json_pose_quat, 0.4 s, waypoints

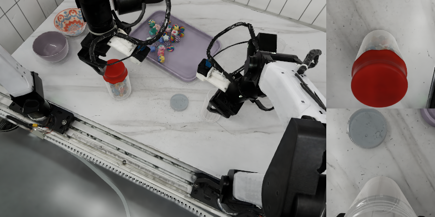R 224 -172 92, 7 42 -91, 98 -17 0, 62. L 175 126 177, 0 2 -100, -100 0 0, 93. Camera -134 -173 681, 41 19 -89, 42 -91 0
{"right": {"position": [0.224, -0.172, 0.092], "rotation": [0.139, -0.748, -0.628, -0.165], "gripper": 0.062}, "left": {"position": [0.175, 0.126, 0.177], "rotation": [0.004, -0.706, 0.708, 0.007], "gripper": 0.093}}

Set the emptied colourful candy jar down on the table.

{"right": {"position": [0.225, -0.173, 0.092], "rotation": [0.140, -0.753, -0.624, -0.155], "gripper": 0.089}, "left": {"position": [0.175, 0.127, 0.142], "rotation": [0.001, -0.708, 0.706, 0.008]}}
